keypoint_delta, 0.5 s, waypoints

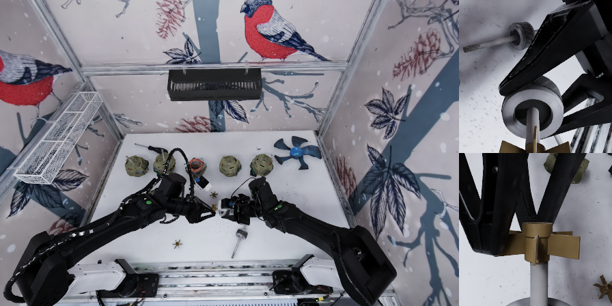R -24 747 338, -83 52 18, 5 -24 97, 44. L -77 717 323, 79 61 11, 49 -50 -71, 32. Camera 880, -1 77 64, 100 1 0

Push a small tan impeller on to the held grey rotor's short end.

R500500500502490543497511458 L501502498495505510504495496
